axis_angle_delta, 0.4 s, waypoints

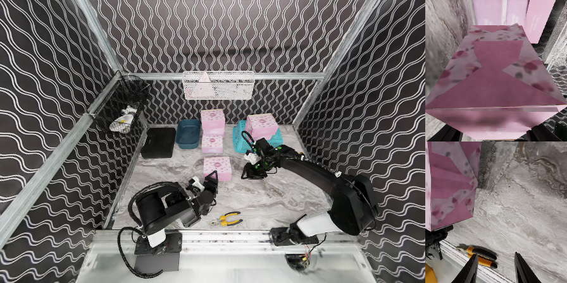R 250 -115 117, 1 44 -90, 9 -90 -43, 40. L 271 42 94, 91 -37 -17, 18 -1 98, 69. Camera -60 72 799, 63 -3 -78, -5 -100 0

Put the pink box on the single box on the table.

right position: 0.0 0.0 0.0; rotation: 0.91 0.34 0.23 0.1
left position: 0.1 0.0 0.2; rotation: 0.78 0.02 0.63 0.5; gripper: 6.7
